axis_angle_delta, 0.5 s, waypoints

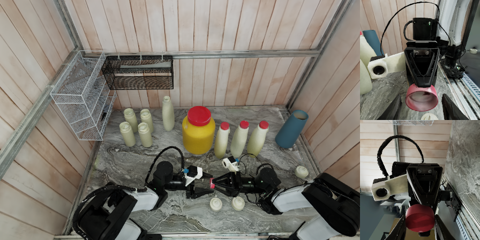R 178 1 182, 0 100 5, 2 5 -100, 38. L 180 19 176, -1 -100 -4, -100 1 -1, 55. Camera -139 101 911, 66 4 -75, 3 -100 -3

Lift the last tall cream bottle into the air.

right position: 0.0 -0.1 0.0; rotation: 0.26 -0.04 -0.97 0.6; gripper: 0.0
left position: 7.7 10.3 -1.0; rotation: 0.03 0.03 1.00 26.0; gripper: 5.5
